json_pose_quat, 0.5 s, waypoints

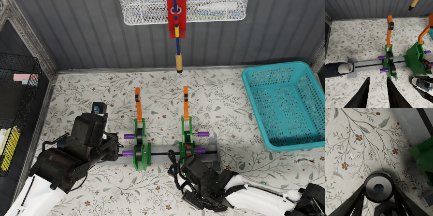R 211 -40 27, 19 31 -93, 86 -50 0, 57. L 304 197 244, 63 -9 -77, -11 -99 3, 33. Camera -16 -7 924, 53 7 -85, 2 -100 -7
{"right": {"position": [0.211, -0.040, 0.027], "rotation": [0.091, -0.852, -0.490, -0.162], "gripper": 0.057}, "left": {"position": [0.304, 0.197, 0.244], "rotation": [0.032, 0.941, -0.046, 0.334], "gripper": 0.033}}

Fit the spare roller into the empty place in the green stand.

{"right": {"position": [0.195, -0.076, 0.109], "rotation": [0.085, -0.876, -0.444, -0.167], "gripper": 0.052}, "left": {"position": [0.303, 0.197, 0.244], "rotation": [0.032, 0.941, -0.045, 0.334], "gripper": 0.034}}
